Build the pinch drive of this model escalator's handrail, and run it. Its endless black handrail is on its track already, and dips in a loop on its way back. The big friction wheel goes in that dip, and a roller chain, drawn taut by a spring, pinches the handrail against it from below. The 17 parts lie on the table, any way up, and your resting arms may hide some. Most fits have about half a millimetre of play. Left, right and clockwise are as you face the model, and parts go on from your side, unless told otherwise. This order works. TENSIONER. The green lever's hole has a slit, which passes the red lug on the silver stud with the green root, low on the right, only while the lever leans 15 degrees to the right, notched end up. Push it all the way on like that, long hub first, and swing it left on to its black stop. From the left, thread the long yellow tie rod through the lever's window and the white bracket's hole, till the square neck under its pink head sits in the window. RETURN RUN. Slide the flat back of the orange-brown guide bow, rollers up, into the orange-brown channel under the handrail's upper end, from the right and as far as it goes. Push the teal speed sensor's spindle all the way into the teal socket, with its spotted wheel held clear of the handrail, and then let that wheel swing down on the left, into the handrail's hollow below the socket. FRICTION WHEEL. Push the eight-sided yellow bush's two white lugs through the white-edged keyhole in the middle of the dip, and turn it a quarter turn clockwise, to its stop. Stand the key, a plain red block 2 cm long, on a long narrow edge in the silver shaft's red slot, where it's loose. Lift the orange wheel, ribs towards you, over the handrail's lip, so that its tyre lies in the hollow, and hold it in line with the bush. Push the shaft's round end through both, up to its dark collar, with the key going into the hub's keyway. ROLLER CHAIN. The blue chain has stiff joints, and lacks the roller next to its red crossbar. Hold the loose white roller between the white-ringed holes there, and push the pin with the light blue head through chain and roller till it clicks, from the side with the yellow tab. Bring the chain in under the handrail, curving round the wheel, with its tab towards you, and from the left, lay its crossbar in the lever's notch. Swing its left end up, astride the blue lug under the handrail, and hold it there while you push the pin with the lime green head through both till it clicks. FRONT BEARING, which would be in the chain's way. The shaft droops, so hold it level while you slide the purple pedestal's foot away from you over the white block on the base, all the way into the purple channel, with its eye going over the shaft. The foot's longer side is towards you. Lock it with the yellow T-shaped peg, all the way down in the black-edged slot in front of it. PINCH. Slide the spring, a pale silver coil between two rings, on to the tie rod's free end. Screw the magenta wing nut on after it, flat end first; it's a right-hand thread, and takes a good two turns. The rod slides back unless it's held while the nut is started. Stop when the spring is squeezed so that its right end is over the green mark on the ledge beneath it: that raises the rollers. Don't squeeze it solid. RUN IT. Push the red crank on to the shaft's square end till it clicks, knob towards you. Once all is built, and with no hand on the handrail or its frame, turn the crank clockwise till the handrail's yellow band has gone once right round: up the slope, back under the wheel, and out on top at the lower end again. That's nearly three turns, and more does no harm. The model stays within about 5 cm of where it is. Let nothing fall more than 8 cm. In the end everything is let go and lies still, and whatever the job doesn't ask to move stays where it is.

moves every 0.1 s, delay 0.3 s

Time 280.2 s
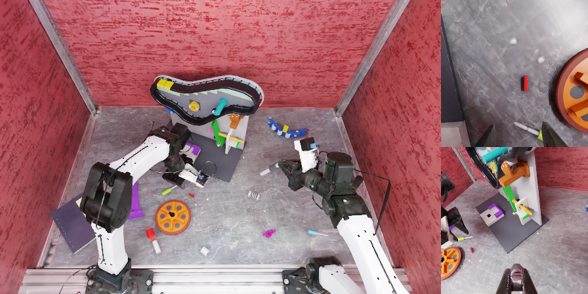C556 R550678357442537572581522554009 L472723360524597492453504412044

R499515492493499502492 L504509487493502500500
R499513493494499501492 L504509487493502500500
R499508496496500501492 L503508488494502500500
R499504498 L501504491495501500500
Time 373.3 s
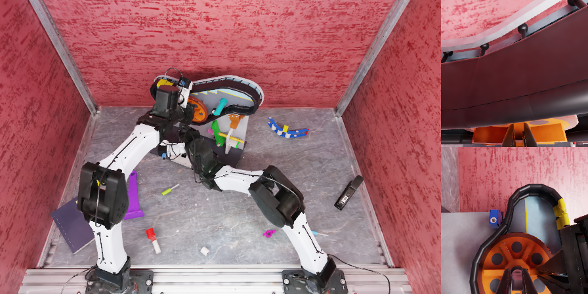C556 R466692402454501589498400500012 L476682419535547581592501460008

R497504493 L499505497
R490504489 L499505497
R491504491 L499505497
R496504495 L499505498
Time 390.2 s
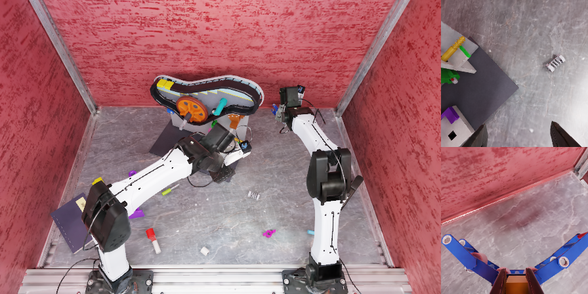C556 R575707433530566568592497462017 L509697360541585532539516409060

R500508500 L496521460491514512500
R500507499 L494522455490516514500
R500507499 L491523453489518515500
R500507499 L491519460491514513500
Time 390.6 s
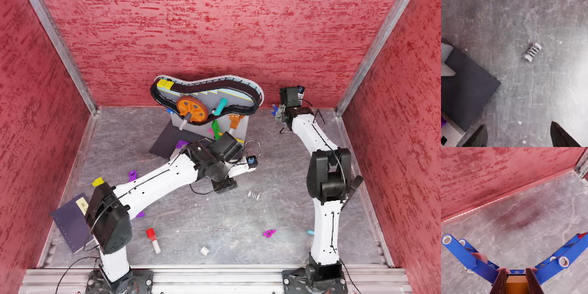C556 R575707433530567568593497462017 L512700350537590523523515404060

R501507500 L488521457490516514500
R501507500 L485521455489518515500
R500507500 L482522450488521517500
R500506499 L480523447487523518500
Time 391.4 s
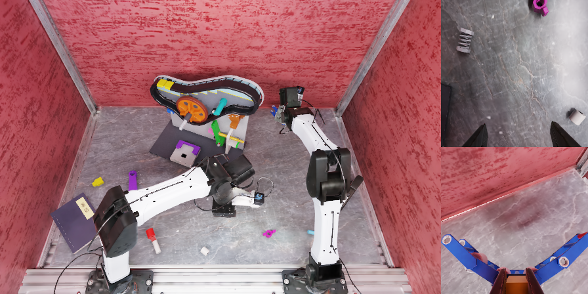C556 R575708433530567568593497462018 L510709329522598502487505401060

L464517461486523518500
L463515462485523518500
L470510470488517514500
L472510472488515513500
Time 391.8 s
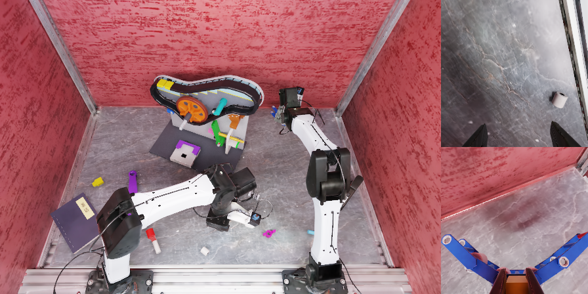C556 R575709433530568567593497462018 L505714320509599491466495406060

L473510473489512512500
L474510474489511511500
L477511476491508510500
L481510479492505508500
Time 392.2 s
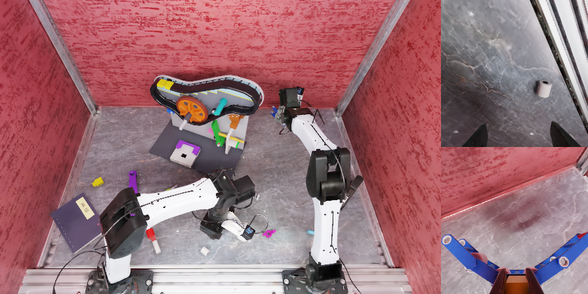C556 R575709433530568567593497462018 L501717315499599485453486413060

L484510482493503507500
L487509484494502506500
L488508485495501506500
L488509484495501506500
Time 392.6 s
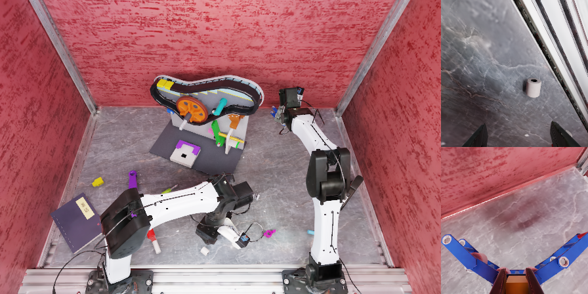C556 R575709433530568567593497462018 L497721312493598481446480418060

L488508485495501506500
L488506486495501506500
L488503487495500506500
L488501487495500506500
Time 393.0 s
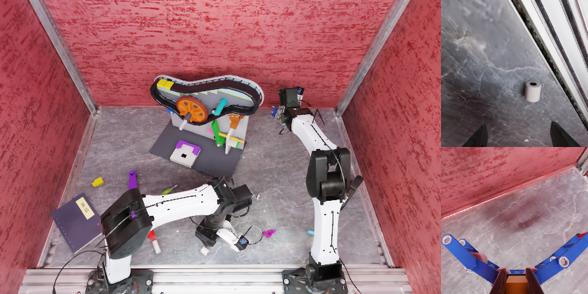C556 R575709433530568567593497462018 L496723311493598480446480419060

L487501487494500506500
L487500486494500506500
L487500486494500506500
L488500488495500506500
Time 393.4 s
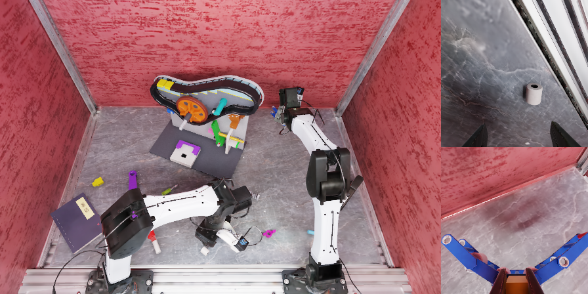C556 R575709433530568567593497462018 L496725311493598481445480419060

L490499490496500505500
L492499494497500504500
L495499497
L498500499
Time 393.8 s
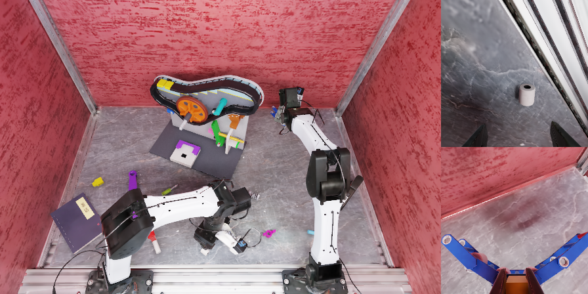C556 R575709433530568567593497462018 L495725309491597478446476420060

hold
hold
hold
hold
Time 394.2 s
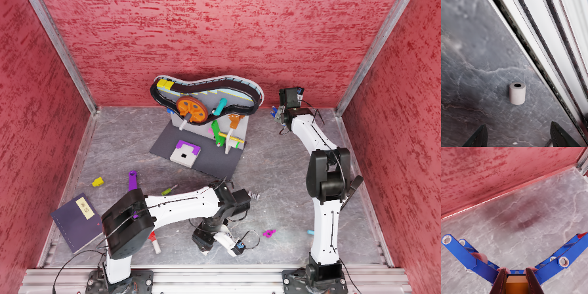C556 R575709433530568567593497462018 L493725307487596475446472420060

L501502500
L501505499501501499500
L500509498501502499500
L500513497501503499500
L501516497501504499500
L502518497502504498500
L502519498502504498500
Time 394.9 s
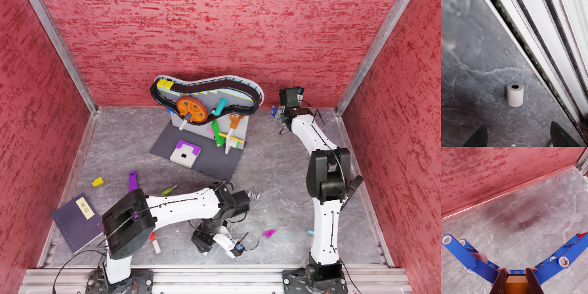C556 R575709433530568567593497462018 L492726306486596475446471421060

L502518499502503497500
L504516502502503497500
L504511503502502497500
L505509503502502497500
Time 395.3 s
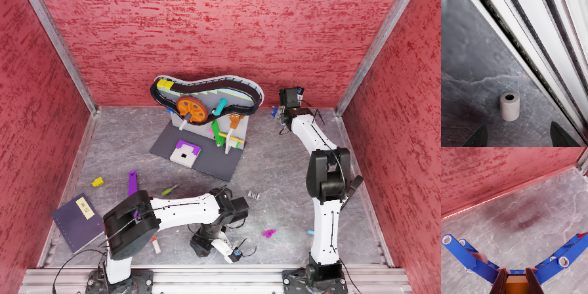C556 R575709433530568567593497462018 L491731304485595474445470422060

L503509501502502498500
L502510501502502498500
L502511500
L502510501
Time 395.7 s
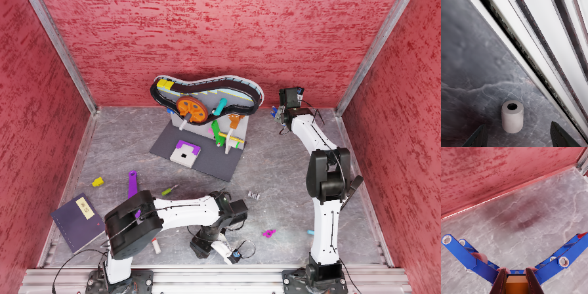C556 R575709433530568567593497462018 L491734304485596475444471422060

L503508502
L503505502
L503503503
L502502502
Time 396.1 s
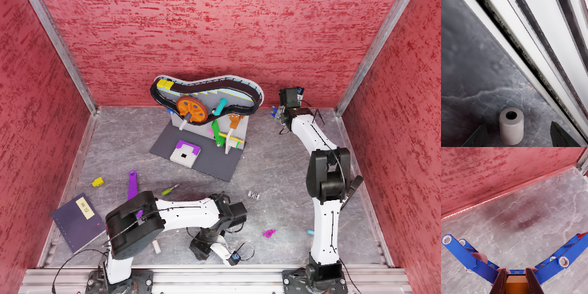C556 R575709433530568567593497462018 L490737303485596475443471423060

L502502502
L502502502
L502502502
L501501502
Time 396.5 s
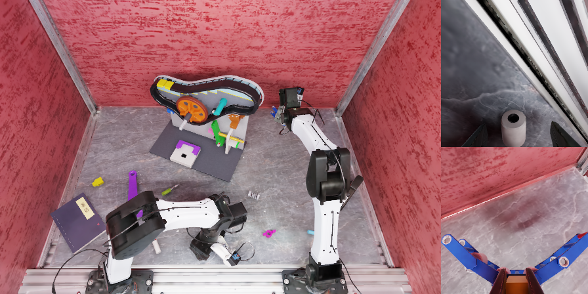C556 R575709433530568567593497462018 L491737303486596475443472423060

hold
hold
L499500501500500500460
L499500500500500500460
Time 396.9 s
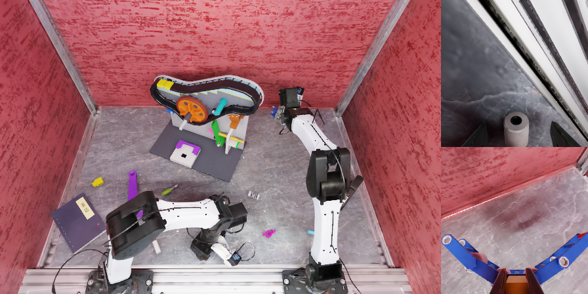C556 R575709433530568567593497462018 L491738304487596476443473423060

L499500500500500500460
L500500500500500500479
L500500500500500500480
L500500500500500500480
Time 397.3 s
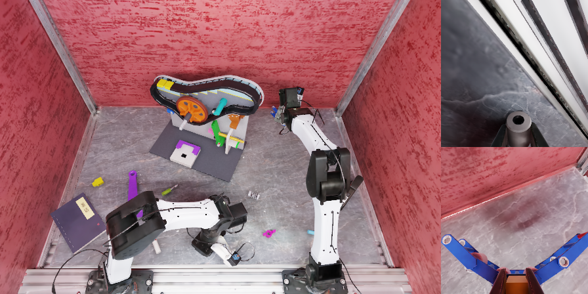C556 R575709433530568567593497462018 L491738304487596477442473423021

L500500500500500500480
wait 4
R505486492500498500490 L501485501
R509472484499495500490 L502469501
R512455471498491501490 L500448501500498499490
R514439461498487501490 L498432502500496497490
R502440457498483502490 L490434497499492493490
R488452457497479502490 L483443493497488490490
